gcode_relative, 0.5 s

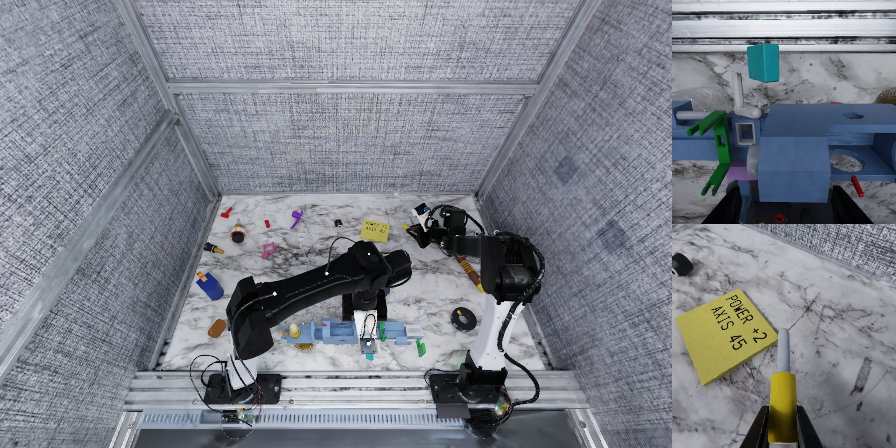R 508 -226 58, 65 55 -53, 64 -77 -2, 16. L 133 -14 168, -10 -2 -99, -1 100 -2, 58. Camera -132 55 878, 63 0 -78, 0 -100 0

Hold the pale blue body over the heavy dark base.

T1 G91 G1 X0.0 Y-0.3 Z0.8 A0.0 B0.0 C0.0 S0.6
T2 G91 G1 X0.0 Y0.2 Z0.5 A-0.1 B-0.1 C0.0 S57.5
